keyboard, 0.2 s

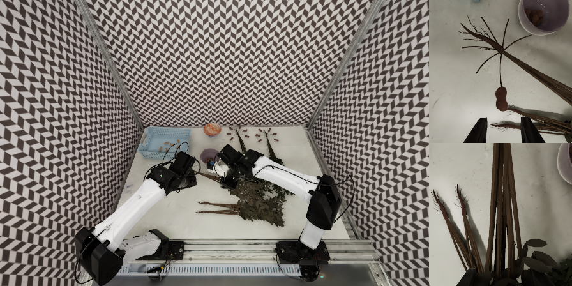R 33 740 368, -32 94 13, 37 0 93, 50. L -130 708 360, 10 89 44, 97 -19 17, 33. Camera 888, -2 78 63, 100 2 0

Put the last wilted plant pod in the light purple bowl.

R> x3 L> d2 f10 w5
